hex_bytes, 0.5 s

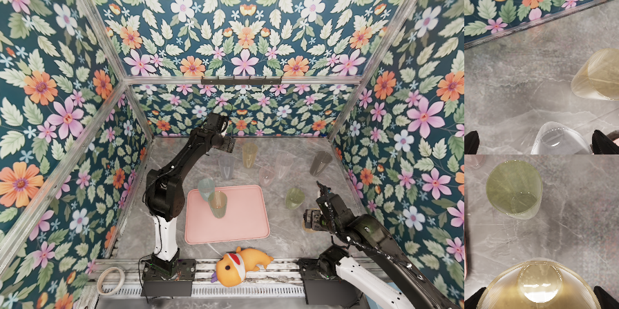R 326 723 275, -1 86 50, 100 4 -6, 82. L -44 670 617, 23 77 59, 93 0 -37, 93. Camera 888, 0 78 63, 100 0 0

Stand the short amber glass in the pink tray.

82550482E95B7F259F29C800800800800800800007
